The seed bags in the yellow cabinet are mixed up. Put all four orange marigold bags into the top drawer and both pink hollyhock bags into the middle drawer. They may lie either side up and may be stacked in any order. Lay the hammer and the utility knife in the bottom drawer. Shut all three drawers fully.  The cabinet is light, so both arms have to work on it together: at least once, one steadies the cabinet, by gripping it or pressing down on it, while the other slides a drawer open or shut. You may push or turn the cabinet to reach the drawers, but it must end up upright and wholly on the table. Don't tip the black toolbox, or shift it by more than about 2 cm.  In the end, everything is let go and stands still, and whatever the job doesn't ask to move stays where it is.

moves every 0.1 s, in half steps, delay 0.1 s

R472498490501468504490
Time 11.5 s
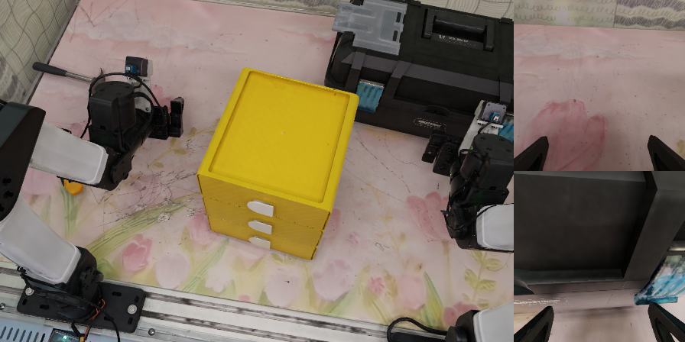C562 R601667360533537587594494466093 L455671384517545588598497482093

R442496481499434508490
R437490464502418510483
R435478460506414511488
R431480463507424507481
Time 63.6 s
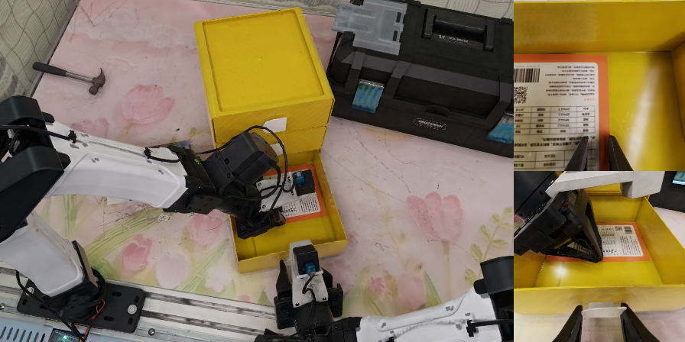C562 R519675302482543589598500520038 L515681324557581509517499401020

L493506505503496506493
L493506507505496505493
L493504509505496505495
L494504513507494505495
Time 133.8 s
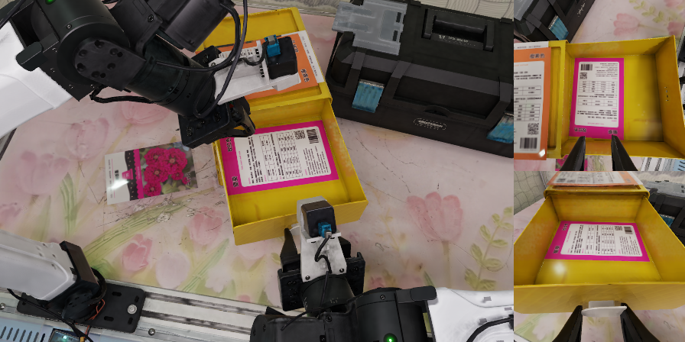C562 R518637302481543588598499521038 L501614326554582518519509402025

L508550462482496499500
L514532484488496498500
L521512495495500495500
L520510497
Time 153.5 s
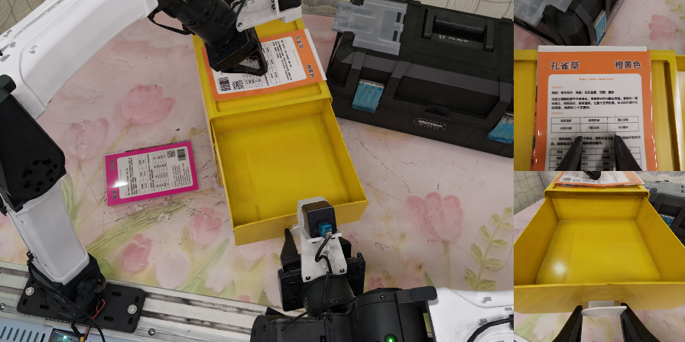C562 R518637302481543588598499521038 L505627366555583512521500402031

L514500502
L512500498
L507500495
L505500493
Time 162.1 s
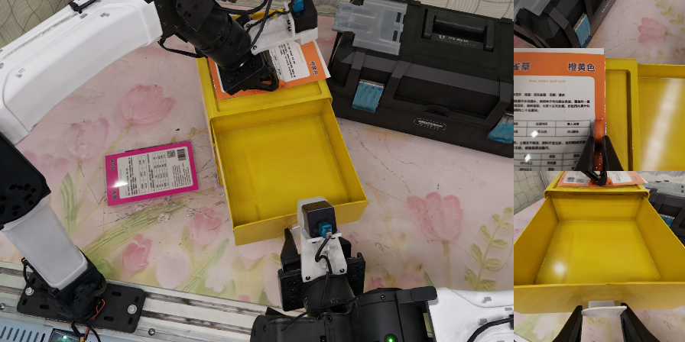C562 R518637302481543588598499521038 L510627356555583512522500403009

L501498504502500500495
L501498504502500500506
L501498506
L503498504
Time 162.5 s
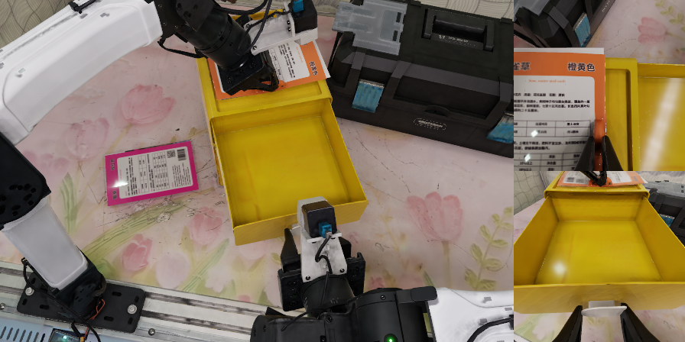C562 R518637302481543588598499521038 L510627356555583512523499403009

L503498504
L503498504
L503498504
L503498504
L503498504
L501498504
L501498504
L503498504
L503498504
L503498504
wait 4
L488474488494502503500
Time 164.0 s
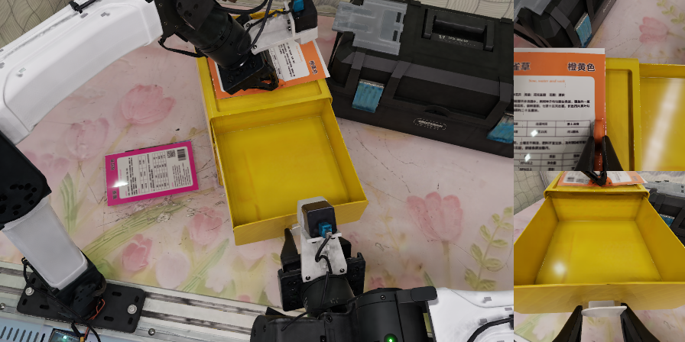C562 R518637302481543588598499521038 L510627356555583513523500403009

L476450476489504508500
L474408480493504505500
L475384484496506503500
L474398490509504507500
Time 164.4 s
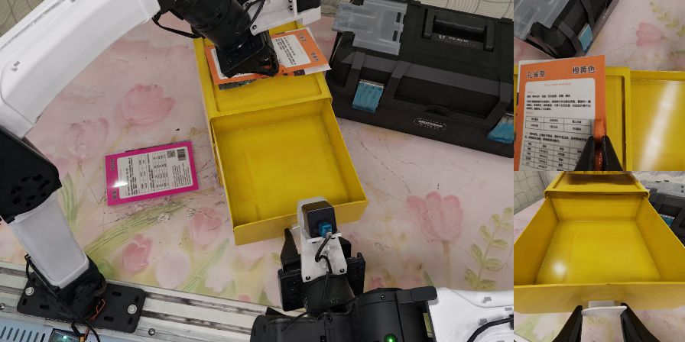C562 R518637302481543588598499521038 L509616357555583513522501403009

L472426492520502511500
L474464488519500515500
L484474490518502513500
L495474493522502509500
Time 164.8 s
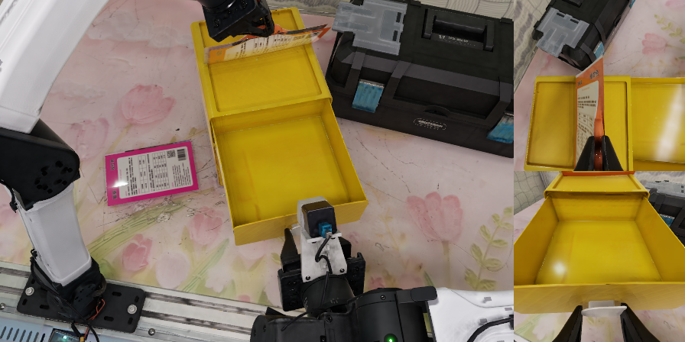C562 R518637302481543588598499521038 L507602358554581522523511403009

L499468496525500506500
L493464485522494496500
L488450476520490487500
L478440467521484478500
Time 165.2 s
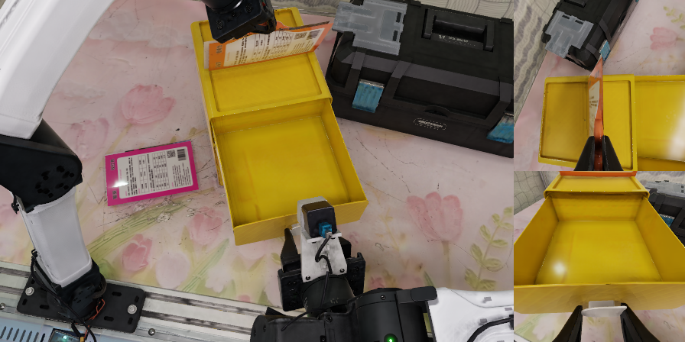C562 R518637302481543588598499521038 L507600357550581530522522405009

L476432465522480474500
L479442459521472476500
L485456456519466481500
L501480441501456482500
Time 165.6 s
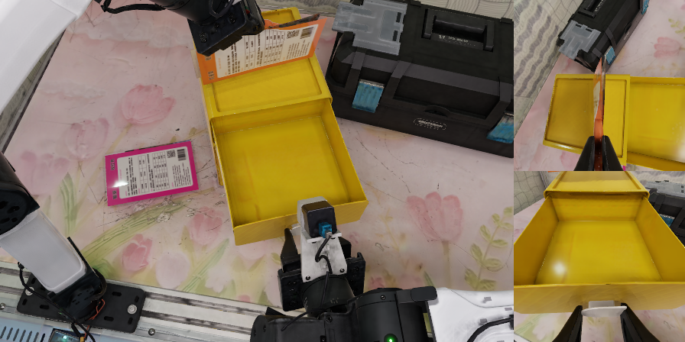C562 R518637302481543588598499521038 L503594351553575540530527409009

L511494431487448480500
L520500426476444479500
L520510422472444480500
L522510423473454484500
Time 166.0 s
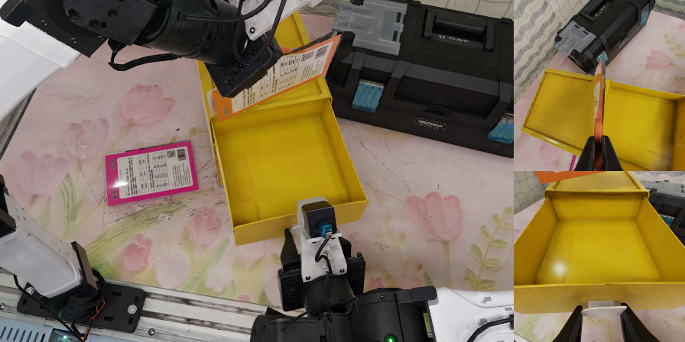C562 R518637302481543588598499521038 L508592336551573546548521415009

L531506428478462487500
L517502457486472490500
L501500484493480493500
L484500503497484496500
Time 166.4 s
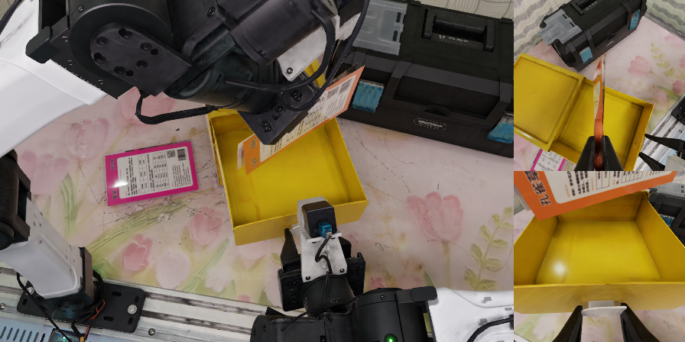C562 R518637302481543588598499521038 L515593324549575544559509419009

L483498507500488498500
L485496505500492498500
L486496504
L488496502
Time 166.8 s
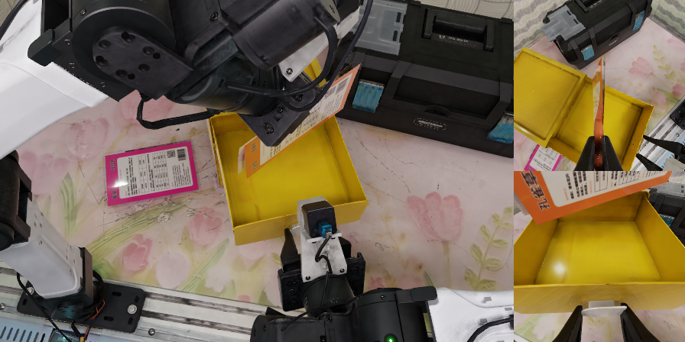C562 R518637302481543588598499521038 L515594324548575546562508422009

L488496502
L490496502
L494498501
hold
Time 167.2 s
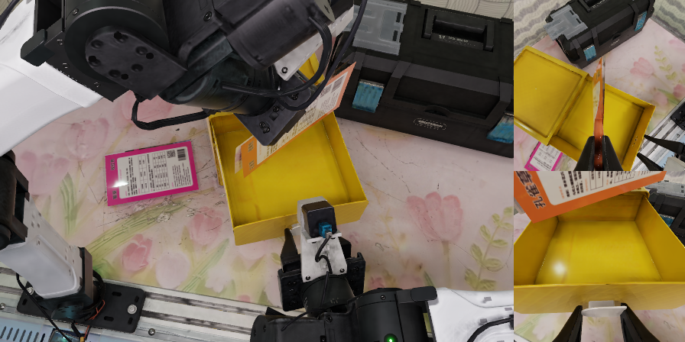C562 R518637302481543588598499521038 L514593325547575546563508423009

hold
hold
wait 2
L505514507490502500500
L508528515479504497500
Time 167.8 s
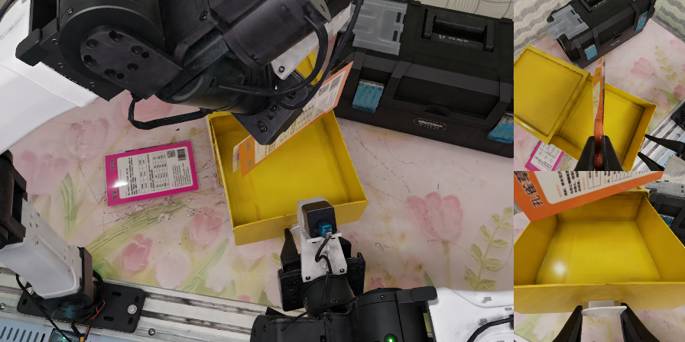C562 R518637302481543588598499521038 L513593325547575546564507423009

L513546518480510499500
L522554511482516503500
L528550498488528502500
L531542493492534499500
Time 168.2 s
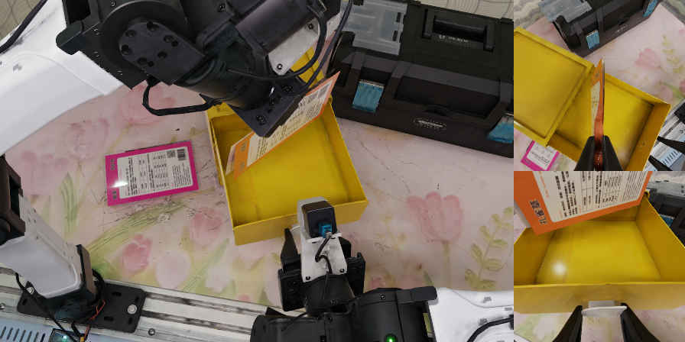C562 R518637302481543588598499521038 L512602330543581539564503423009

L525534490495546497500
L518522487499554492500
L512512486502560489500
L510508484502560488500
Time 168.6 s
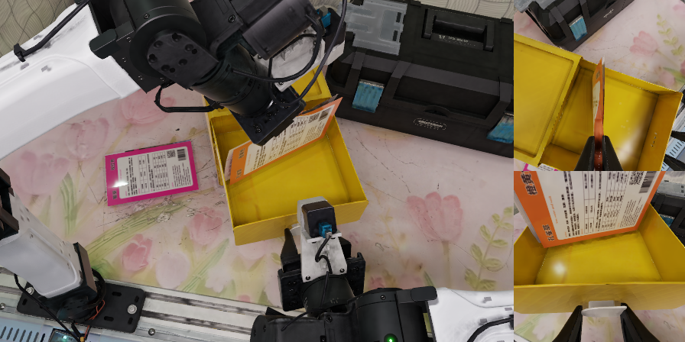C562 R518637302481543588598499521038 L512611330545584529551502414009

L511514480502554489500
L513522478501544492500
L520530458499534494500
L524532446499526494500
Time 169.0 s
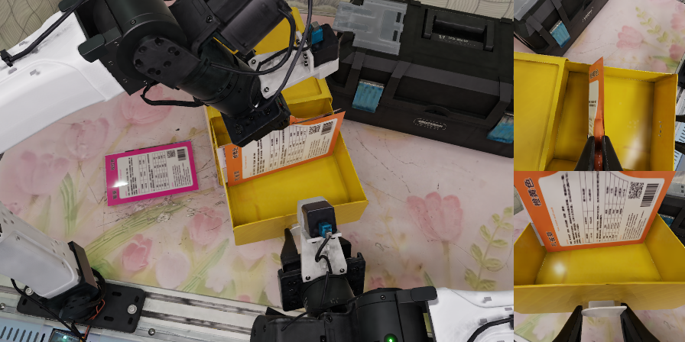C562 R518637302481543588598499521038 L512614330552583521534502406009

L526538435499520494500
L529542426499516492500
L526552445499510494500
L521560464501504492500
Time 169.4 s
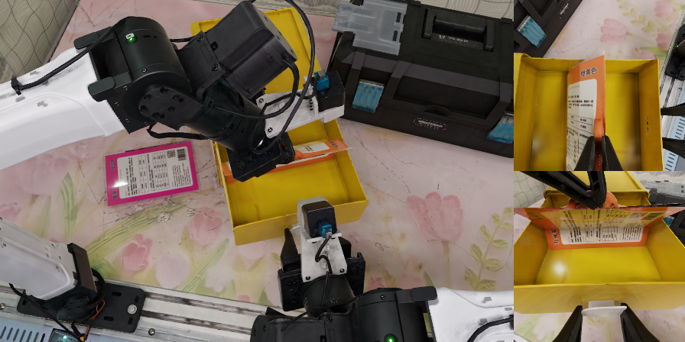C562 R518637302481543588598499521038 L514621321555582514523501403009

L516562489501502494500
L512560500501502494500
L506556509501502496500
L498558512500502498500
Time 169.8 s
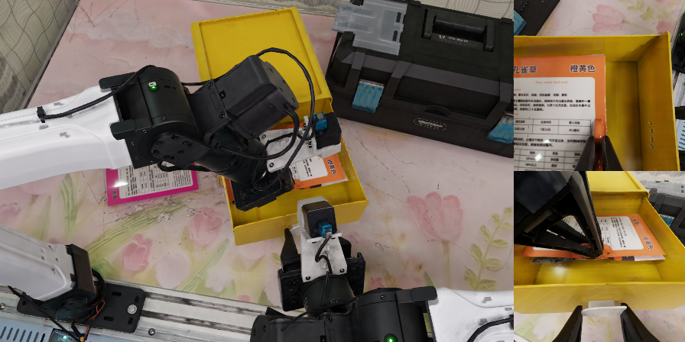C562 R518637302481543588598499521038 L515634317554583512521501402009

L498532511
L499512504
hold
L500496498
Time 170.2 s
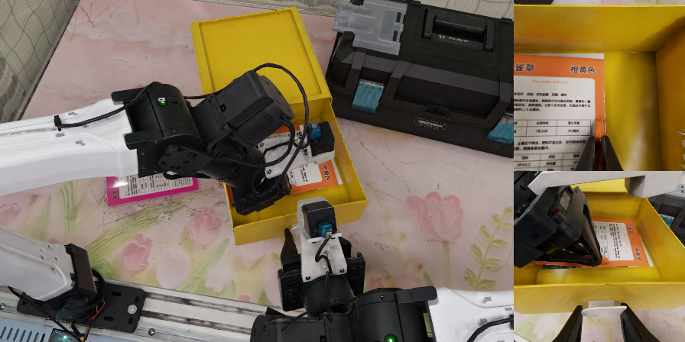C562 R518637302481543588598499521038 L514641319554583513523501403009

R500500500500500500525 L502496498500504498517
R500500500500500500525 L501498496500504498517
R502504498498500498517 L501498496500502498511
R503518493493498493500 L501498494
